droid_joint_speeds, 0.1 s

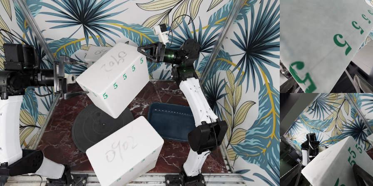R joints 12 103 112 21 -73 70, 380 -60 542, 4 99 15, 75 7 -65, 94. L joints -3 87 130 -79 70 -101, 247 131 520, 22 -95 -22, 74 1 68, 94. Camera -109 -55 877, 63 -1 -78, 0 -100 2

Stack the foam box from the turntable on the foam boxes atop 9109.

[0.00, -0.15, 0.10, -0.45, 0.20, -0.16, 0.00, -0.12, -0.13, 0.18, 0.21, -0.02, -0.42, 0.00]
